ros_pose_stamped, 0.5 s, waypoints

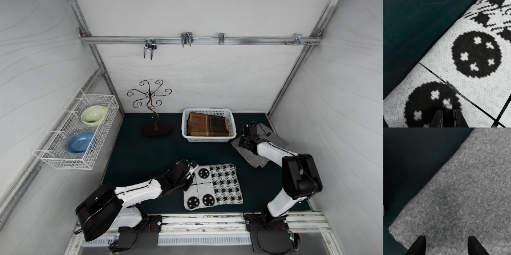R 424 -289 87, 62 -20 -76, -30 -95 1, 43. L 211 66 62, 46 -48 -75, -72 -70 1, 9. Camera -128 68 893, 64 -1 -77, -1 -100 1
right_pose: {position: {x: 0.4237, y: -0.2887, z: 0.0868}, orientation: {x: 0.927, y: -0.140, z: 0.344, w: 0.058}}
right_gripper: {position: 0.0430}
left_pose: {position: {x: 0.2111, y: 0.0659, z: 0.0621}, orientation: {x: 0.862, y: -0.362, z: 0.326, w: 0.140}}
left_gripper: {position: 0.0091}

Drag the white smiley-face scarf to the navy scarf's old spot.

right_pose: {position: {x: 0.4238, y: -0.2886, z: 0.0870}, orientation: {x: 0.927, y: -0.140, z: 0.344, w: 0.058}}
right_gripper: {position: 0.0438}
left_pose: {position: {x: 0.2044, y: 0.1048, z: 0.0590}, orientation: {x: 0.855, y: -0.382, z: 0.321, w: 0.140}}
left_gripper: {position: 0.0228}
